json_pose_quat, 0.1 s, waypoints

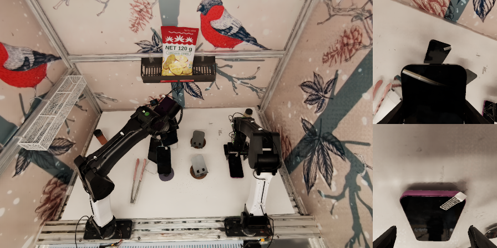R 329 -313 36, -24 0 -97, -5 -100 2, 91. L 373 53 280, 59 1 -81, 27 -95 18, 72. Camera -120 -48 902, 63 0 -78, -2 -100 -2
{"right": {"position": [0.329, -0.313, 0.036], "rotation": [0.005, 0.992, -0.028, -0.123], "gripper": 0.091}, "left": {"position": [0.373, 0.053, 0.280], "rotation": [0.047, 0.938, 0.158, 0.305], "gripper": 0.072}}

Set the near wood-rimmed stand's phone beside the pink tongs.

{"right": {"position": [0.340, -0.308, 0.063], "rotation": [0.007, 0.994, -0.025, -0.107], "gripper": 0.092}, "left": {"position": [0.383, 0.080, 0.288], "rotation": [0.066, 0.933, 0.151, 0.321], "gripper": 0.055}}
